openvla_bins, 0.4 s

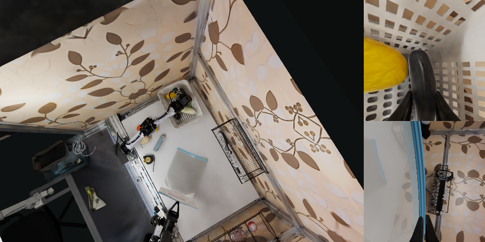R -28 496 1008, 38 -86 33, 8 -33 -94, 3. L 22 -217 1402, 17 -58 79, 77 -42 -48, 31. Camera 1404, 0 -11 -99

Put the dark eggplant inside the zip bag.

128 128 128 128 128 128 0 122 132 86 134 133 128 69
